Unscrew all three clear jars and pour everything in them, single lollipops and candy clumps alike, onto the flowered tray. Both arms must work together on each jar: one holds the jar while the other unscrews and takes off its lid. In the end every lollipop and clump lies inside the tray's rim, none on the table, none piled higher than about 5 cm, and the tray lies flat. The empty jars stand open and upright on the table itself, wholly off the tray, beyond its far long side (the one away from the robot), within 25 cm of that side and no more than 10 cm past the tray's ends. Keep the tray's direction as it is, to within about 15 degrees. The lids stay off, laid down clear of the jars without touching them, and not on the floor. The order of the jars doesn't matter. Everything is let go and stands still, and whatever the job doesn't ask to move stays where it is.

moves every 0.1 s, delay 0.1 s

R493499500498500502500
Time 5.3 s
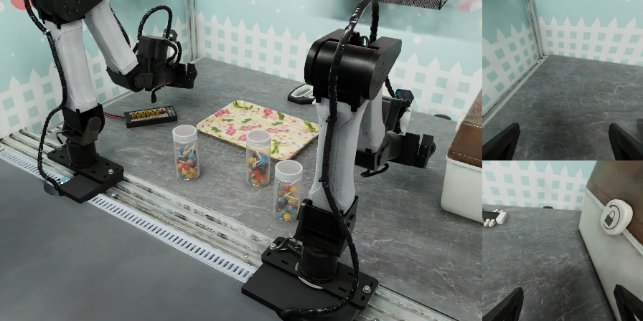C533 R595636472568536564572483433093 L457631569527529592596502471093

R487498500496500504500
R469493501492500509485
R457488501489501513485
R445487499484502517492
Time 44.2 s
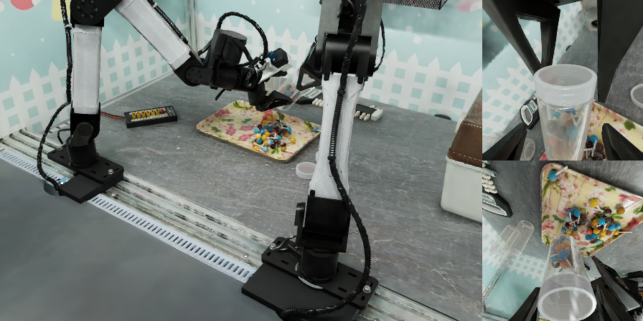C533 R539616515456579542462526411055 L532623519588533533512553416079

L508506503500501500461
L506505502500501500461
L505506501500501500480
L505506502500500500487
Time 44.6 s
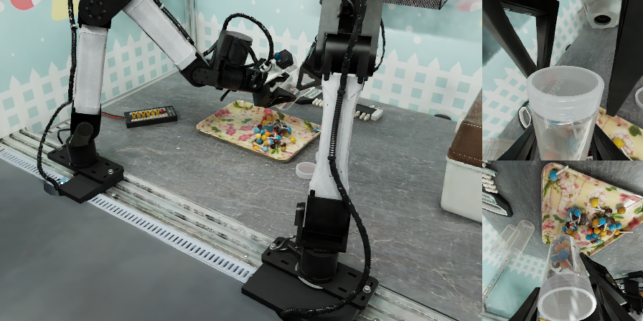C533 R539615515456579543462526411055 L534624520588533533511553416053

R500501499501496498490 L504506502500500500488
R501501499504492495490 L505505503500500500488
R500500499511478488490 L503505502
R499499500518466482490 L501505502
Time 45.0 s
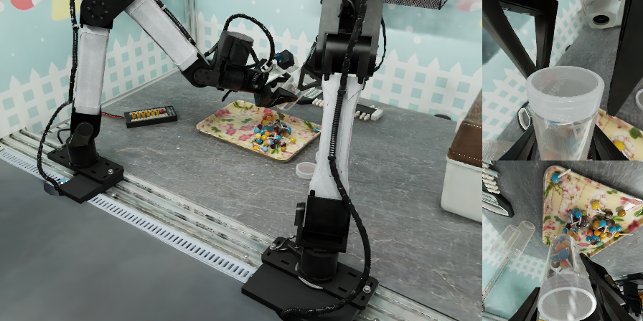C533 R540616515457580543465529411055 L535624520589533532511553416052

R498497500523455476490 L500504501
R497496500527448473490 L499504501
R498494499530443470490 L499504502
R498495498531440469490 L498507501
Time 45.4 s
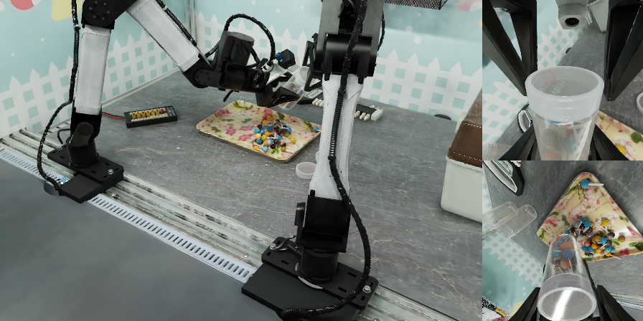C533 R541615515459580543508550414055 L536623520590531532512553416052

R499492497528444471490 L497507501
R501488495526449474490 L497507502
R504484491520459480490 L495509503500499504490
R507482487514467485490 L492512504500499505490
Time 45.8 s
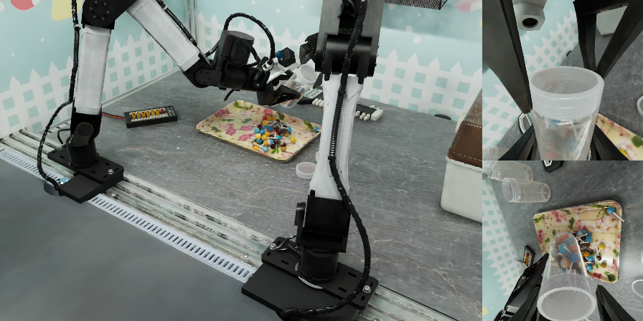C533 R541613515460581543561559446055 L536622520590530531511553416052

R517492481504479487490 L482514510503499509490
R525506477495487488490 L475505512506501510490
R533531473486495485490 L461500520511503514490
R540549472480500483490 L451492526516504517490
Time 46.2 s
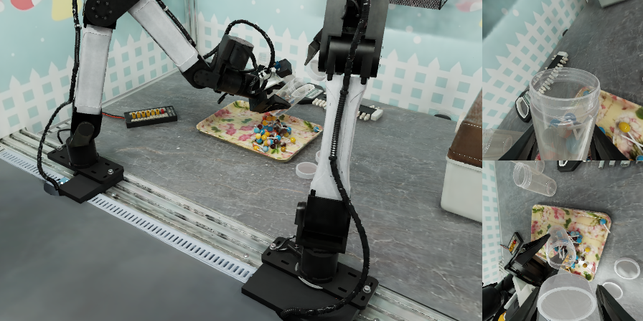C533 R547609510463584540577552464055 L530632525584543535506556417052

R541567474476502482490 L444491528518505519490
R541580474474503483490 L444499527519507522490
R541589474473504483490 L446505523518509523490
R541590476475505483490 L447508522518510524490
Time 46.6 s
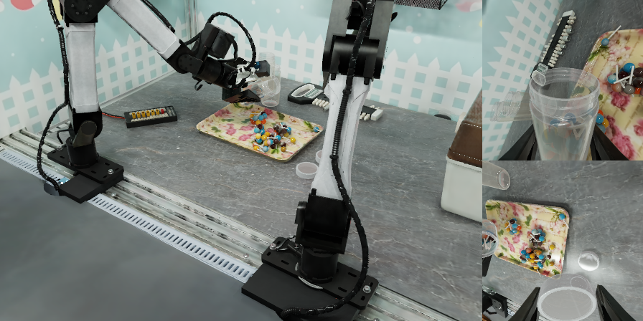C533 R559623503478594524583531454055 L511633538571555543493567426052

R539583481479504483490 L449508521518510523490
R536577484482504484490 L453506521518510521490
R528566487487503487490 L467501514515509515490
R521557489490502490490 L479495509512508510490
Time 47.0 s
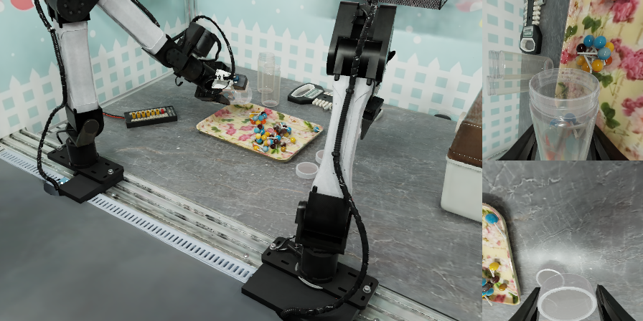C533 R567643498491599507584512447055 L495640547558566548473571435052

R514543492493502494490 L494488502509507504490
R509532494495502496490 L501484499507506499490
R505524494496501498490 L504482498506505497490
R503520492495501499490 L505482498505504495490
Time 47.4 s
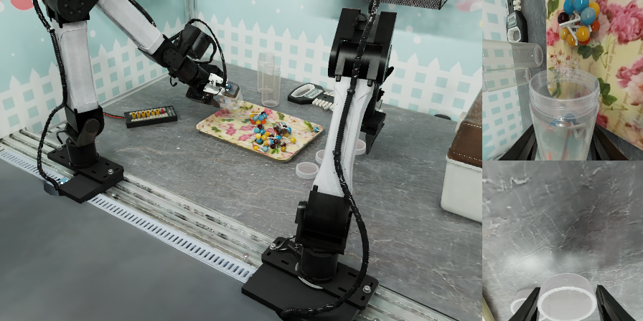C533 R572654498499600503584503446055 L488643550552570550460571441052

R502519491495501500490 L505482498504503495490
R501519490494501500490 L505482498504502494490
R501519490494501500490 L506483499503502494490
R500519489494501500490 L506489499502502496490
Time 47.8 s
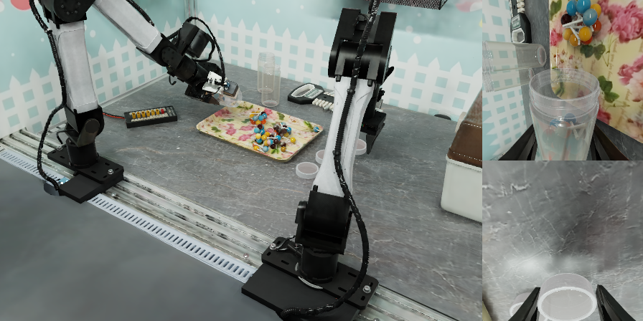C533 R573655498500600504584502446055 L488641550553568551461573444052

R500517490494501501490 L505495499501502497490
R500511493496501501490 L504498499
R501503497 L503499499
L502499499
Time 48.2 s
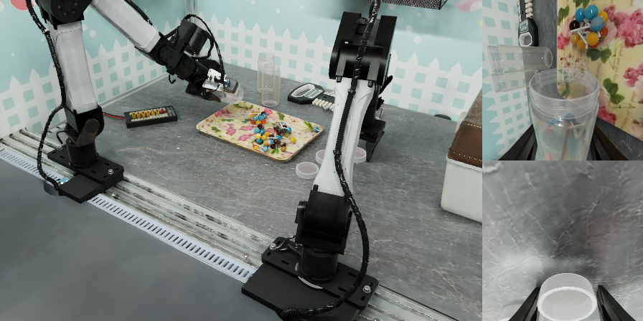C533 R573659496499600499584500445055 L489639550556566551462574445052

hold
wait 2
L500502500501500502490
L500503500503499503490
R500499498500500500514 L500507500506499507490
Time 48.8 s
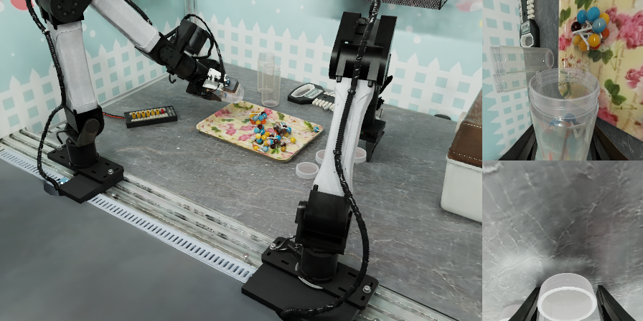C533 R573659496499600499584500445055 L489638550556565551462575446052

R500499499500500500514 L500510499509499511490
R500496499500500500511 L499513500512499514490
R500493499 L498517502513498516490
R500480499 L496515503514497517490
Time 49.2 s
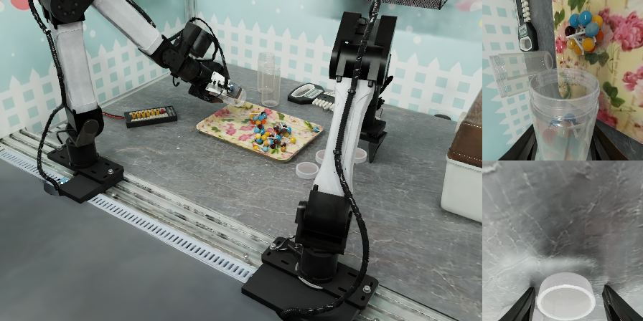C533 R573659496499600499583500445068 L491639548553565555456576453052

R499467499 L496512504514497517490
R503446497 L495506505514496517490
R506428496 L496503506514496516490
R510417489 L497499507514496515490
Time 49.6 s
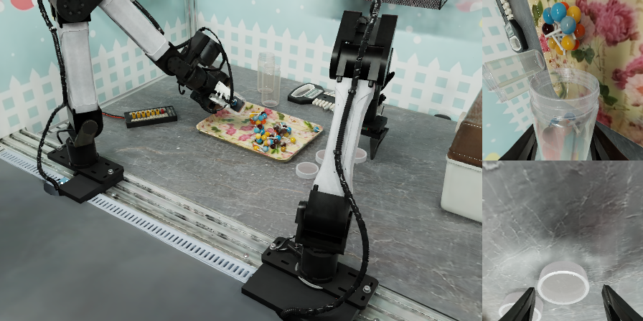C533 R573654495498600496583499444068 L491643546544565563444574462052

R511413483503499499500 L498497508513497514490
R508428481 L497494510512497513490
R503445481 L496494510511497512490
R497466485499497500500 L495495510510497512490
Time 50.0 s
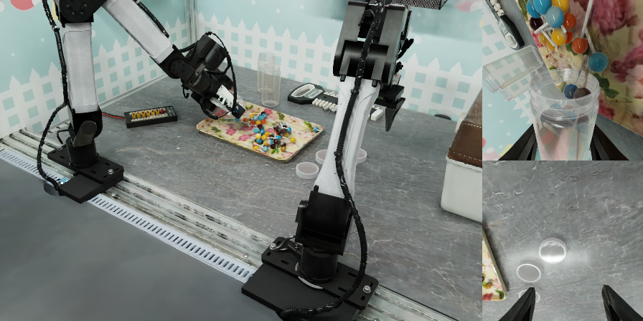C533 R578635493500600500582500442068 L491642547538562569437572470052

R495477490499497500500 L495497509509497511490
R496480495501497500500 L494497509508497511490
R497480499503497499500 L494496508508497511490
R498481502504497499500 L493495509507498511490
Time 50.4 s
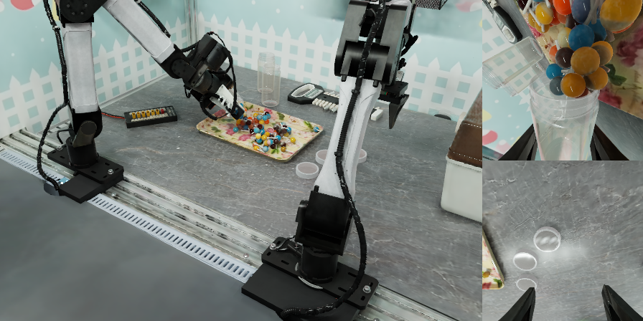C533 R578631489498600495582499442068 L490640548532558575432569476052

R497482502504497499500 L492494509507498511490
R499483502504498499500 L490492510507498511490
R499486501504499499500 L489489511507498510490
R499491501 L486483514503498505490
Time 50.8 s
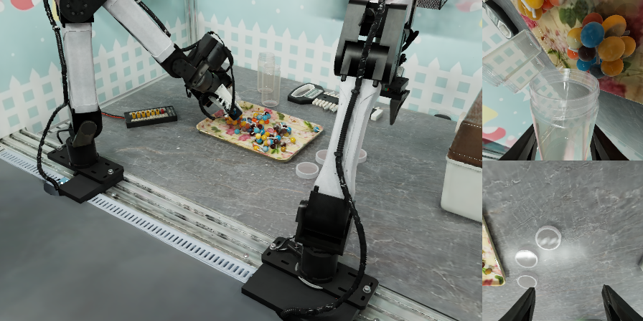C533 R579628489499600497583499444068 L488638550528556578426565481052

R499497501 L483477517498497500490
R499502501 L484473524487497487490
R499504501 L490475526476498476490
R499504501 L503485527465499464490
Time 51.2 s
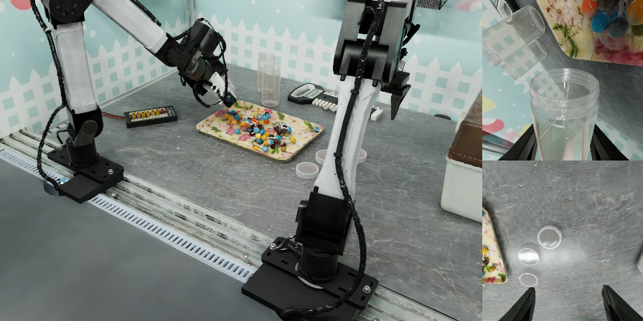C533 R579626489500600499583500444068 L484631557529556578432569476052

R500504500 L516496524458500457490
R500504500 L528506519453502452490
R500503500 L534513517450503450490
R500503501 L536518516448503448490
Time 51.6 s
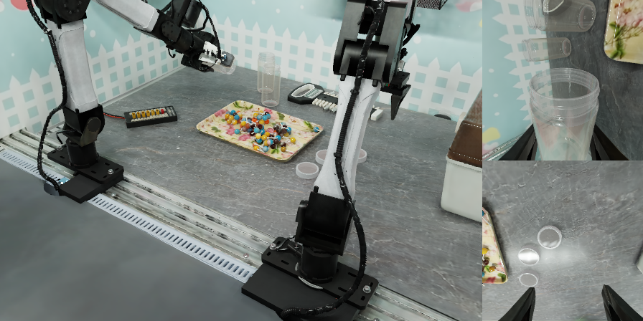C533 R579626489500600499583500444068 L485625570552560560467579449052

R500503500 L538512519449502445490
R500503500 L539506521452501445490
R500503500 L538501523455501445490
R499503500 L536498524458501447490
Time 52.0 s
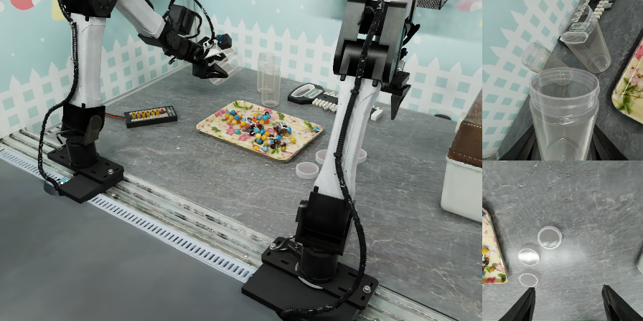C533 R579626489500600500583500444068 L491633578576553538501558418052

R499503500 L533495526460500448490
R499502500 L525490521468500457490
L518486516476501466490
L510481510487501478490
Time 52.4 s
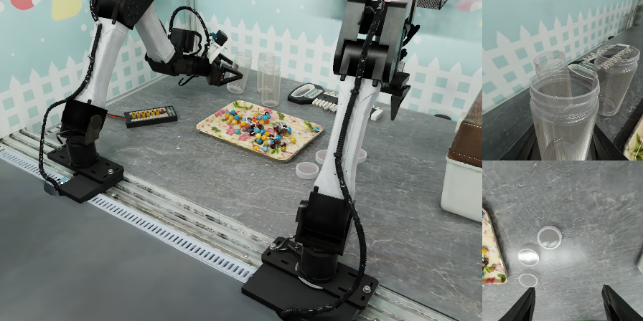C533 R579626489500600499583500444068 L501639586594522526524510403052

L506482508494501486490
L502491505496501493490
L500501504496500497490
L500507505496500499490
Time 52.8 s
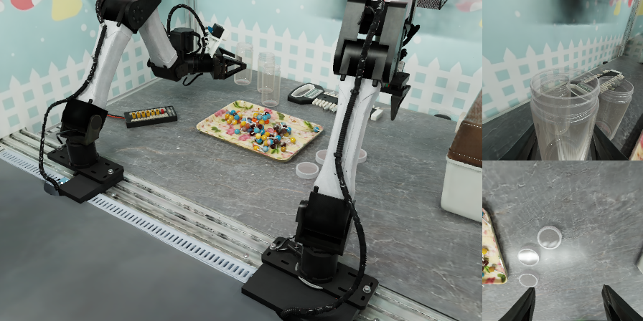C533 R579626489500600499583500444068 L503632587597508524524501403052

L499509505496499500490
L499509505497499501490
L499508503
L500505502
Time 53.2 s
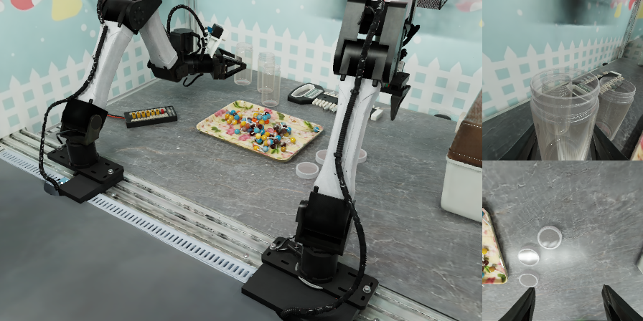C533 R579626489500600499583500444068 L503633588597508524524499403052

L500503501
L500503500
L500504500
L500503500
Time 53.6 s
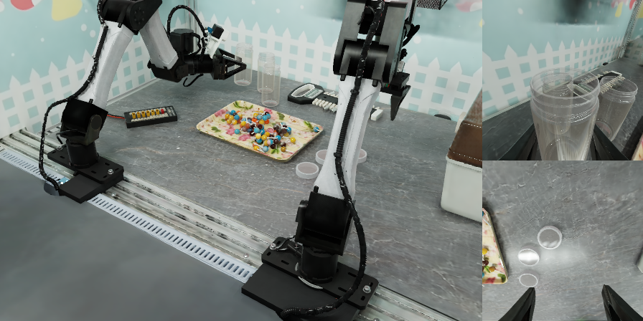C533 R578626489500600499583500444068 L503633589597508524524499403052

hold
hold
hold
hold
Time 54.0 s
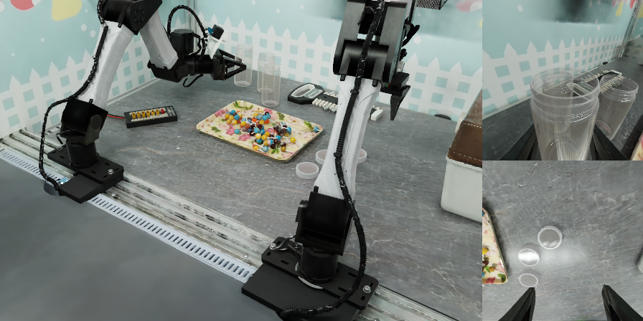C533 R578626489500600499583500444068 L503634589597509524524498403052

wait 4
L500504499
L500507499
L500514500
L500518500
L500518500
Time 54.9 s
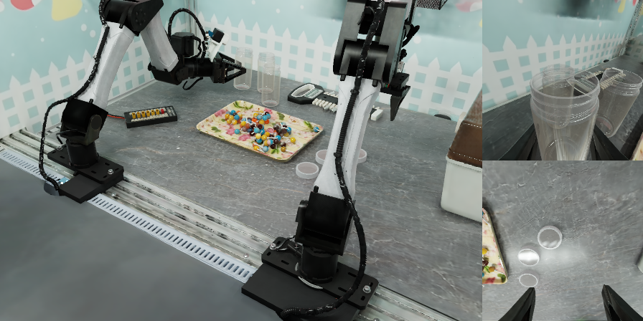C533 R578626489500600499583500444068 L503638589596511524525496403052

L501514500503501498490
L501504501504501497490
L501502501503501498490
L500502499501500499523
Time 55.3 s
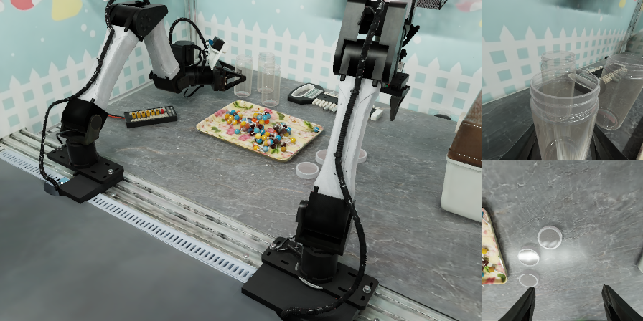C533 R578626489500600499583500444068 L503643589597509524524498403052

L500502499500501500523
L498498498500500500516
L496492498
L489484496
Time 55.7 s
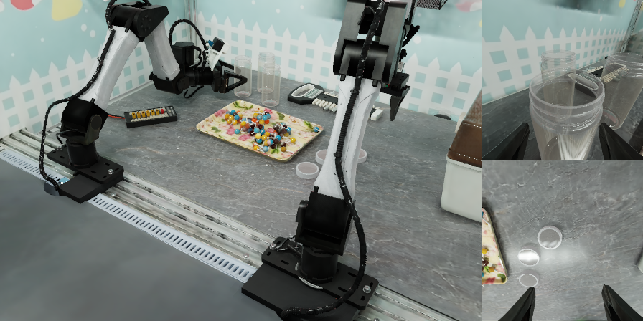C533 R578626489500600499583500444068 L503643589597509524524498403073

L481476494
L468463493500501501500
L460450494502502501500
L454445497502503504500
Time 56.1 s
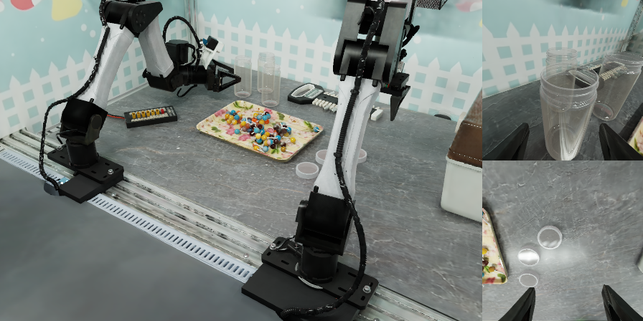C533 R578626489500600499583500444068 L497641588596512526526496404073

L451449498500503507500
L456461497497504510500
L462472495495505512500
L474483493494505510500
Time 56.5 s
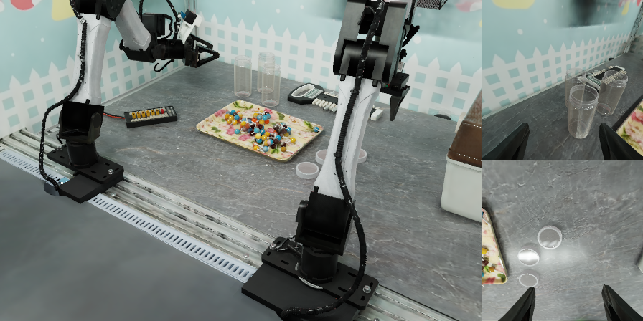C533 R578626489500600499583500444068 L481624592594516528529501404073

L482487491494505508500
L490492488495505505500
L496492489497505502500
L499488490500504500500
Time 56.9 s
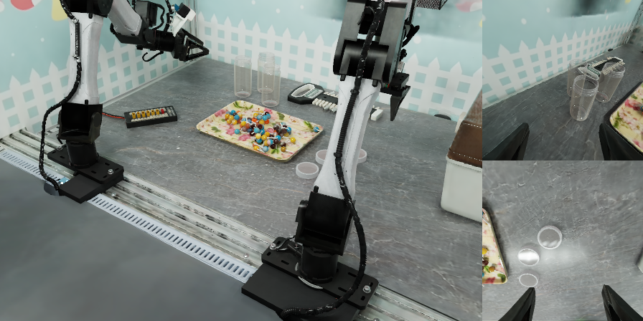C533 R578626489500600499583500444068 L475623592593527526527498404073

L500485492501504499500
L500482494502503498500
L501481495503503498500
L501481496503502498500
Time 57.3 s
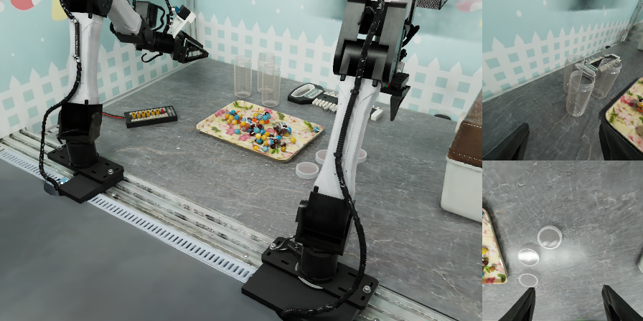C533 R578626489500600499583500444068 L474624591593528524526496403073

L500486498503502498500
L500494499
hold
L500503500
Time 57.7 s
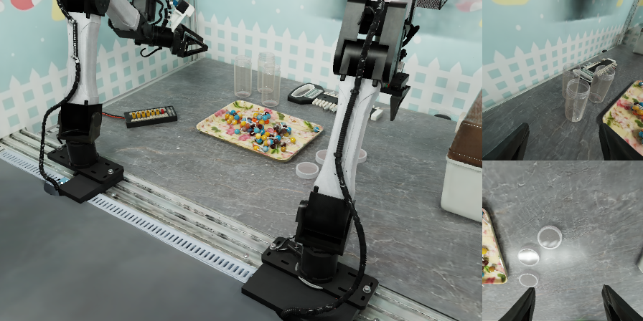C533 R578626489500600499583500444068 L475619590594525523524498403073

L500503501
L500503501
L500503501
L500503501
L500503501
L500503501
L500503501
L500503501
L500503501
L500503500
L500503500
L500503501
L500503500
L500503500
hold
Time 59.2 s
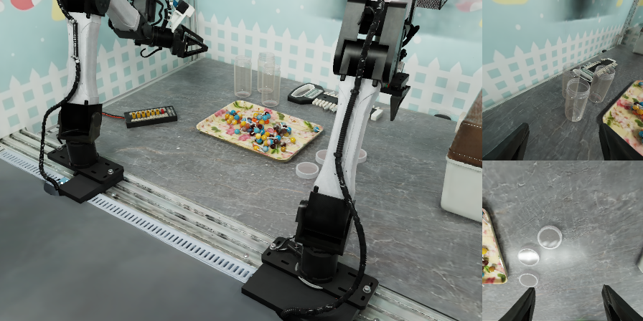C533 R578626489500600499583500444068 L475619590594525522524498403073

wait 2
L502502496
L505502492
L511505480
L517506471
L522501464
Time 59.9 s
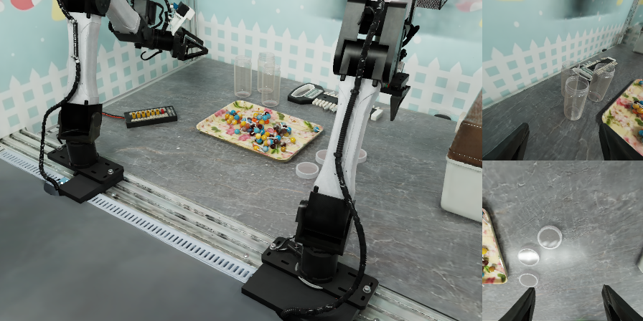C533 R578626489500600499583500444068 L475623588594526522524497403073

L524491465503499499500
L517484475505498499500
L511485484505497499500
L505487494504497499500
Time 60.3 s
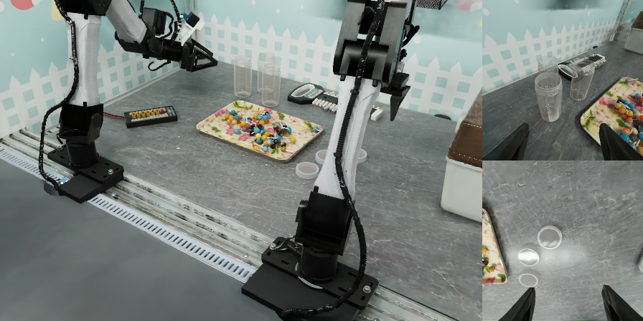C533 R578626489500600499583500444068 L482625577594528519522495402073

L502489498503497499500
L501490499502498499500
L500490498
L500491497
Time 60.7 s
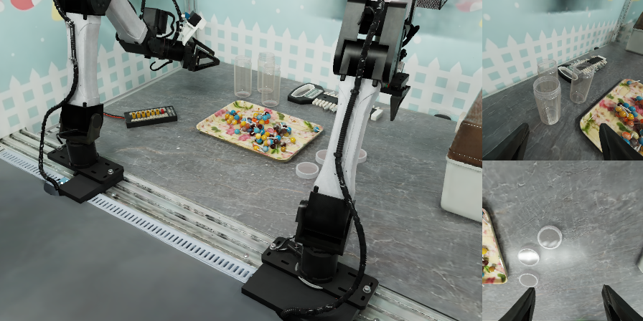C533 R578626489500600499583500444068 L484624576594527521523497403073

L500491497
L500492498
L500494499
L500498499
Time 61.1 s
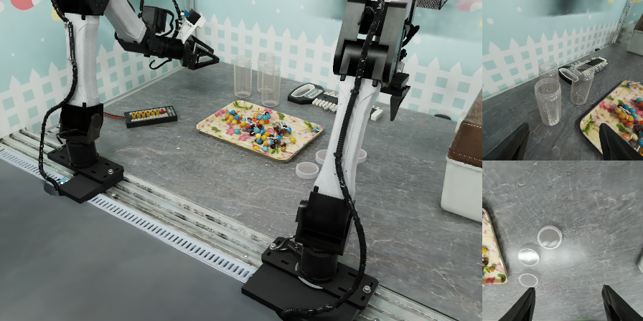C533 R578626489500600499583500444068 L483622576594526523524498403073

hold
hold
hold
hold
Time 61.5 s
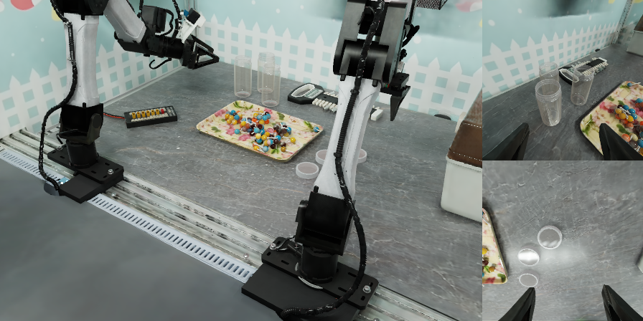C533 R578626489500600499583500444068 L483622576594526523524498403073

hold
hold
hold
hold
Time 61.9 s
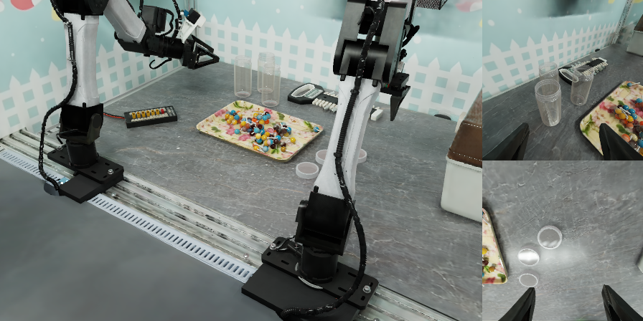C533 R578626489500600499583500444068 L483622575594526523524498403073

hold
hold
hold
hold
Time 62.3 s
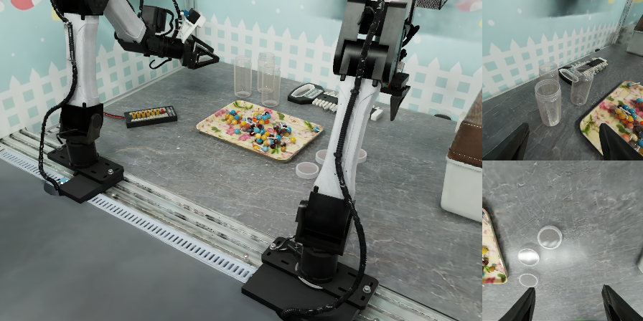C533 R578626489500600499583500444068 L483622575594526523524498403073

hold
hold
hold
hold
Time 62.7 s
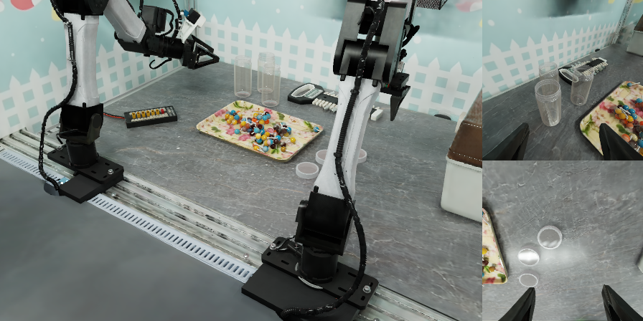C533 R578626489500600499583500444068 L483622575594526523524498403073

done
